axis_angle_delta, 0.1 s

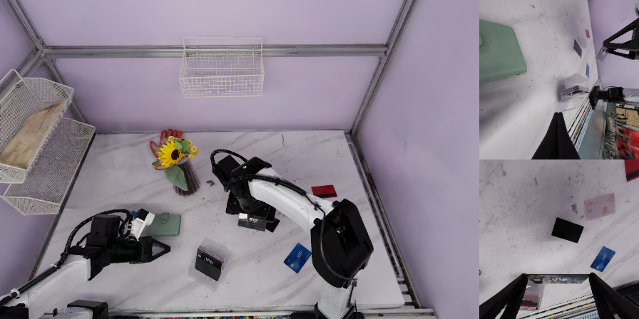R 285 -110 132, 17 -12 -98, -28 -96 7, 85. L 198 150 80, 25 -79 -55, -21 -60 77, 0. Camera -115 -65 882, 63 -1 -78, -2 -100 0

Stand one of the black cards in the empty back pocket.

right position: -0.9 3.0 0.2; rotation: -0.18 -0.82 -0.55 10.0; gripper: 7.9
left position: 0.0 0.0 0.0
